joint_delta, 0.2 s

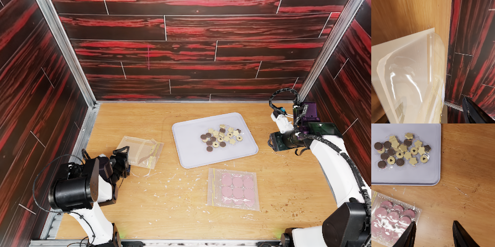R joints -3 80 74 -55 -8 -14, 338 -291 207, 47 12 -88, 24 -97 0, 45. L joints 11 102 17 63 22 -82, 371 308 56, 91 -22 -36, 36 -6 93, 69. Camera -126 52 899, 63 0 -78, 0 -100 0

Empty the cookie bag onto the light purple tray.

R500500500500500500501 L489414557242473535501
